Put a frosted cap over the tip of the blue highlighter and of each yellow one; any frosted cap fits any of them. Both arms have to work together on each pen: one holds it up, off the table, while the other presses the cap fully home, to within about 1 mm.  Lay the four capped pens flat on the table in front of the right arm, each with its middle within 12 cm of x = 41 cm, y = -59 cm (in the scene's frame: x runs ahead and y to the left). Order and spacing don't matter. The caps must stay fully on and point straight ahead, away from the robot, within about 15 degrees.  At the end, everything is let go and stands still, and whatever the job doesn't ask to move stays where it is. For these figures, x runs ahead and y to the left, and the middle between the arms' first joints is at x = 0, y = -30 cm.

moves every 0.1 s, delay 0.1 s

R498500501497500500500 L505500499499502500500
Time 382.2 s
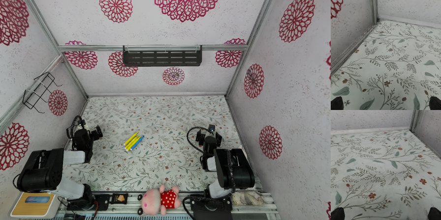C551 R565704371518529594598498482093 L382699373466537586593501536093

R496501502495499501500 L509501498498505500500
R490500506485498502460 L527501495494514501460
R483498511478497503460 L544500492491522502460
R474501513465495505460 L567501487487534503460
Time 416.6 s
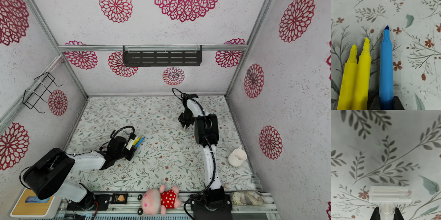C551 R531717388490599490589505455014 L453715350539571558582501443013

R485476479499509500490 L524470493500510500490
R471486462498517500490 L540487481498518502490
R456497449497523500490 L552497474497523503490
R444504443497529501490 L557499473498526502490
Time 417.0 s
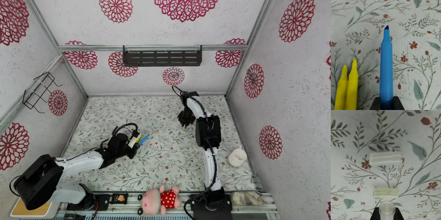C551 R526709378491599490584502445014 L464708347547570554574502433013

R439505447500534502490 L555500476498525501490
R448505459501533503490 L538497485499518500490
R457505469502531503490 L526495491500512500490
R473506484501524503490 L514495496500507500490
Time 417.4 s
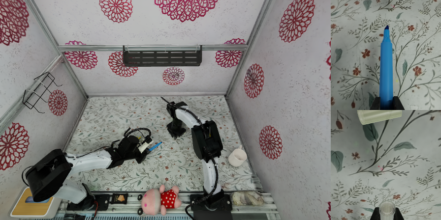C551 R508709360489599493568502426014 L477709340556571542559502419013

R484507491500517502490 L509496499500505500490
R492507498499511502490 L506497499499504500490
R496507498499507501490 L506497500499503500490
R499507498499504501490 L505497500
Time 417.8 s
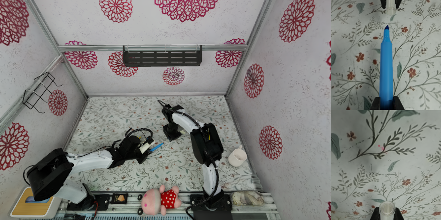C551 R505709359487599496557504418014 L478709340557572541557502418013

R500507497 L505496501
R500507496 L504497500
R500506496 L502499500
R500505497
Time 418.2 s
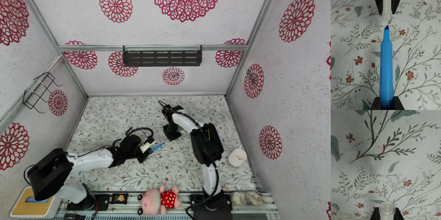C551 R505710359487599496556504417014 L479708340558571540556501417013

R499502499
hold
hold
hold
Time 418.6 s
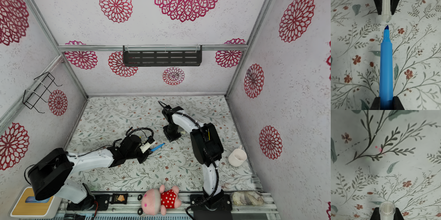C551 R505710359486599496555504417014 L479708340558572539555501417013

hold
R500501498
R499501498
R497500497
R494499496
R491499494
R488499493499499499490
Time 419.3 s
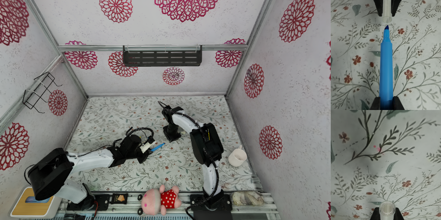C551 R504711358486599495555503416014 L479708340558572539555501417014

R487499492
R487499491
R487499491 L502497501
R486500491 L502496502
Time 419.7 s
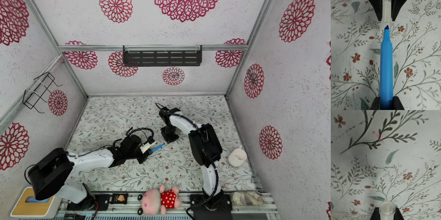C551 R501711356487599495555503417014 L479709340557573538555501417014

R488500492 L502496502
R489500492 L501496502
R489499492499500501490 L504493503503500497490
R489499492498500502490 L506490505503500496490
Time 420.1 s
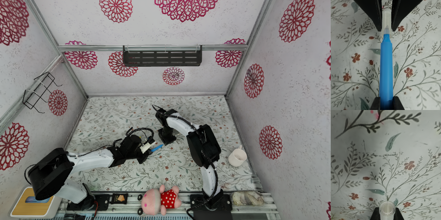C551 R497711354487599494555503417014 L479709340557573538555501417014

R485498490496499504490 L510483508506500494490
R482498487495498507490 L515476512508500491490
R475496482493497509490 L520467515511501488490
R470495478491496512490 L525458519513501485490
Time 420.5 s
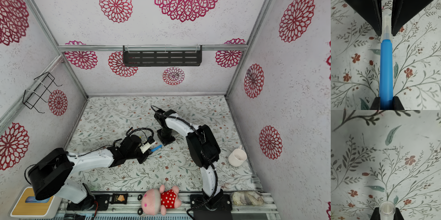C551 R496711353487599494555503417014 L479709340557573538555501417014

R465493475490495514490 L528451521515501482490
R461492471489495516490 L532444524517501480490
R461492472489495516490 L532445524517501480490
R462492472489495516490 L531445524517501480490
R464493473489495515490 L531445523517501480490
R464493473489495515490 L531445523517501480490
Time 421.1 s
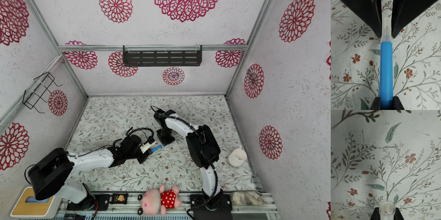C551 R496711352486599494555503417014 L479709340557573539555501417014

R464492473489495515490 L531445523517501481490
R464493473489495515490 L531445523517501481490
R464493473489495515490 L531445523517501480490
R464493473489495515490 L531445523517501480490
R463492473489495515490 L531445523517501480490
R463492473489495515490 L531445523517501481490
R467493476490495514490 L528451521515501483490
R471494479491496512490 L525457518513501485490
R482496486494497508490 L516472512509501490490
R492498494498499503490 L507488505504500496490
R495498496499499502490 L504493503502500498514
R499499499500500500490 L501498501500500499513
R498499499 L501498501500500499511
L498501498
L497495496
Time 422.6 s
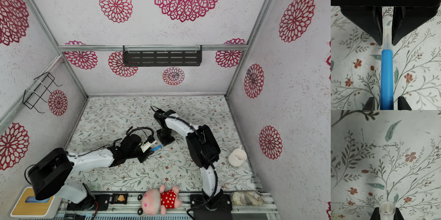C551 R495710352486599494555503416014 L480707341558571540555501417025

L498488496
R503499501500497500490 L493485497499499501500
R508499503500495500490 L487485498499497501500
R524499510500489500490 L469494502497491502500
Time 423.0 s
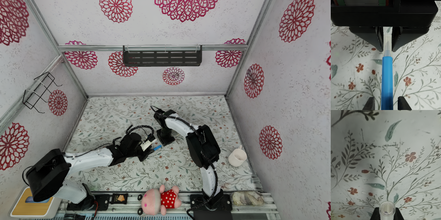C551 R495710352486599494555503417014 L481703341559569541555502417025

R539499515500483500490 L453502507496486503500
R561500524500475499490 L432509514496479503500
R574500528500467499490 L419515513495475504500
R581500529501461499490 L424520510494476504500
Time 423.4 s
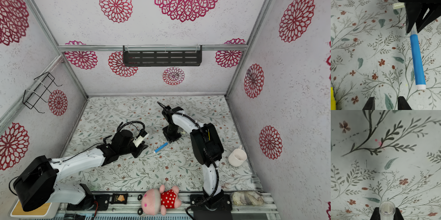C551 R507710358485599492565504424014 L469698346555567550566502425025

R582501532501456498490 L435521508495479503500
R582504532500454497490 L456526501495486503500
R583509531498452497490 L471529497495491502500
R580511527497453497490 L485526495496495501500
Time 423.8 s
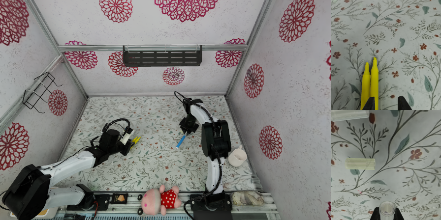C551 R534708370487599493586507450014 L451702351543569559580502440025

R578510525497455497490 L490525496497497501500
R563514520496461497490 L493523495497498501500
R549518517496466498490 L493520494497498501500
R530526511495475498490 L493514495497498501500
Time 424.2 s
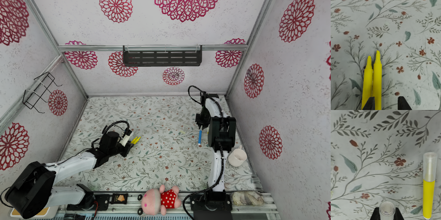C551 R558709380493599492598506482014 L449706351542569559581502441025

R515531509495483499490 L493512495497498501500
R507531507495489499490 L492513494496498502500
R505529510497493499490 L492514493496498502500
R504523510498496499490 L492514493496498502500
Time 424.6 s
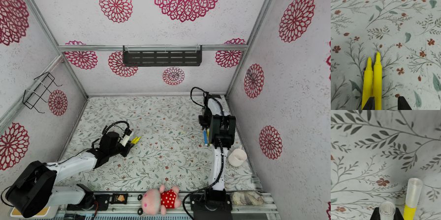C551 R563716382495599487600505497014 L450706351542568560581502441025

R503517508499497499490 L493512493496498502500
R503513506 L495508496497498501500
R503511504 L497504498
R503511503499498500514 L497504498
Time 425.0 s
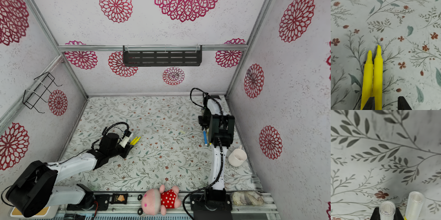C551 R563718383495599488600505498014 L448709350541570559582501442025

R503511503498498500511 L498503498
R502511502498498500509 L499502498
R502510501 L500501499
R502507499
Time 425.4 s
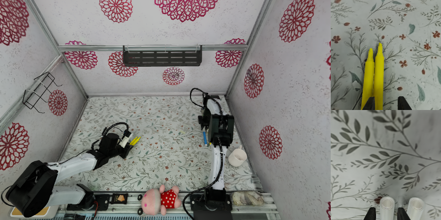C551 R563720384495599487600505500025 L448709350540571558582501443025

R502503500
hold
hold
hold
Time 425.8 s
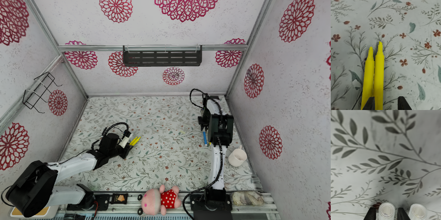C551 R563721384495599486600505501025 L448710350540571558582501443025

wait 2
R500493498
R500487496
R500471493499500499500
R500457490
R497457491500497499500
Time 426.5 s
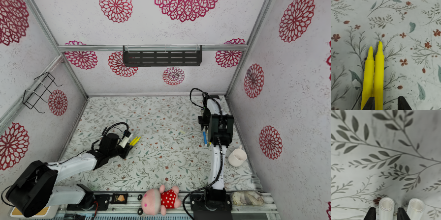C551 R563719384496599485600504501025 L448710350540571558582501443025

R494463490500495499500
R482472490500486499500
R470478491500477499500
R451481493500464499500
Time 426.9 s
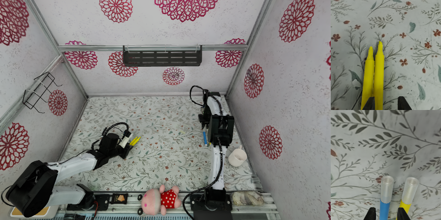C551 R562713382498599483600504507025 L448710350540571558582501443025

R439481493500455500500
R435482492499449500500
R437482493499448500500
R449483494499454500500
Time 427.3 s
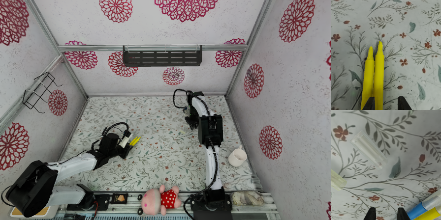C551 R543712381506598482587504550025 L448710350540571558582501443025

R460488494498461499500
R478494493497473499500
R489499494497482499500
R498501494497491499500
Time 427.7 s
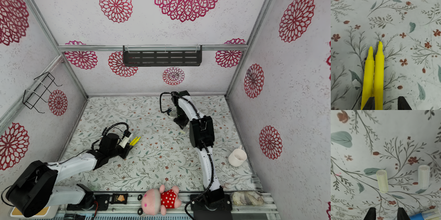C551 R529708380512598487561503579025 L448710350540571558582501443025

R501501496497495499500
R502501495497498499500
R502501496
R501500495
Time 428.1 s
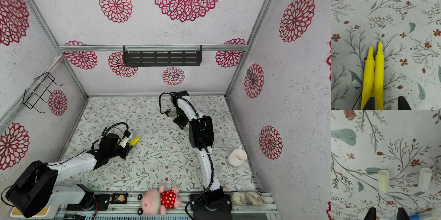C551 R529708380513598486557504582025 L448710350540571558582501443025

R501499496
R501499497
R501500498
hold
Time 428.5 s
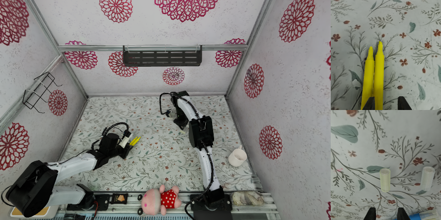C551 R529708379514598485556505582025 L448710350540571558582501443025

hold
hold
R499503500500500500507 L500501500
R499507500500500500507 L499503500
R499515500501499499505 L499508501500501500500
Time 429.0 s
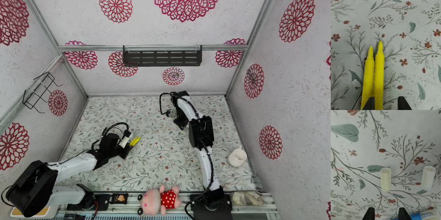C551 R529708379514598485556505582031 L447710350540571558582501443025

R499524500 L498512501501502500500
R500526500 L498514501
R498521503503499500500 L497514500
R496517505504499500500 L498514498
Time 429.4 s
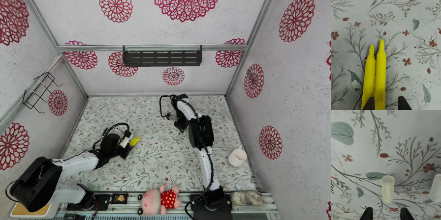C551 R530714378515597483556506582032 L447713350539572558582501443025

R496515505504499500500 L499514498
R496513504503499500500 L499513497
R496513503 L499512497
R497511501 L499509497
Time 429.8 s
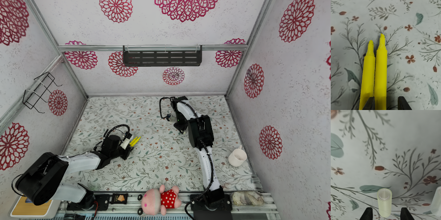C551 R530718379515598485556504583032 L447717351539571558582501443025

R497510500 L498508496
R497508499 L499505496
R497507499 L498505496
R498506498 L498505495
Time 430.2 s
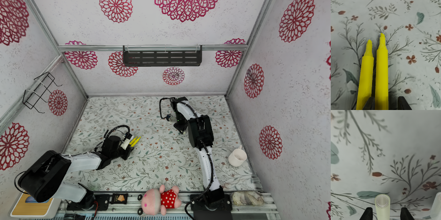C551 R530719379515598486556503583032 L447717351539571559582501443025

R498506498 L498506495
R498504499 L497506494
R498501500 L497506494
L498505495
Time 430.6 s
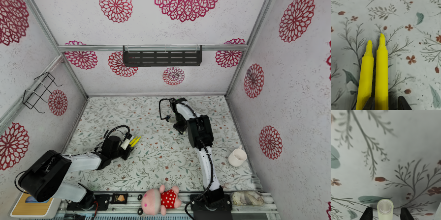C551 R529720379515598486555503583032 L447718351540571559582501443025

L500502498
hold
hold
hold
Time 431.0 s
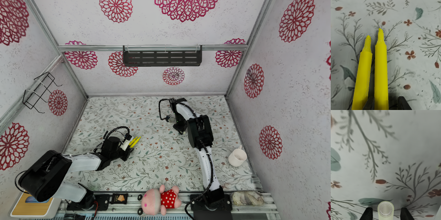C551 R529721379515598486555503583032 L447719350540571558581501442025

hold
hold
R500499500500500500468 L499501499499500500474
R501499500500500500468 L499501500499500500474
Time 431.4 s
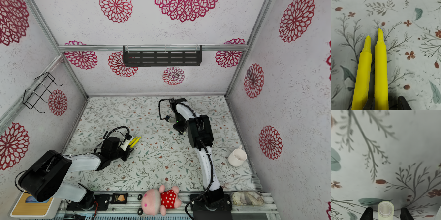C551 R529721379515598486555503583023 L447719350541571558581501442020

R501499500500500500486 L499501499499500500486
R500499500500500501486 L500501499499500501487
R500499500500500500486 L500501499499500501487
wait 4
R500495500 L500496499
R500490500 L500491499
